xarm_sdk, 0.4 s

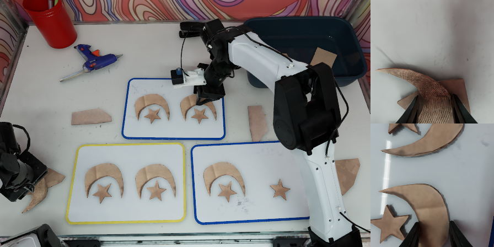R 427 -40 20, -6 39 -92, 99 12 -2, 39. L 183 401 19, 16 25 -96, 80 -60 -2, 42. Camera -11 -3 718, 45 0 -89, -1 -100 -1
right.set_servo_cartesian([426.6, -40.1, 20.5, -178.9, -23.0, 96.3])
right.set_gripper_position(340)
left.set_servo_cartesian([183.0, 401.0, 19.1, -178.8, -17.2, 52.8])
left.set_gripper_position(365)

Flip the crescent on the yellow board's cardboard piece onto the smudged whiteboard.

right.set_servo_cartesian([426.3, -41.0, 20.5, -178.3, -22.8, 96.0])
right.set_gripper_position(445)
left.set_servo_cartesian([183.6, 398.9, 17.8, -179.3, -16.8, 52.5])
left.set_gripper_position(233)
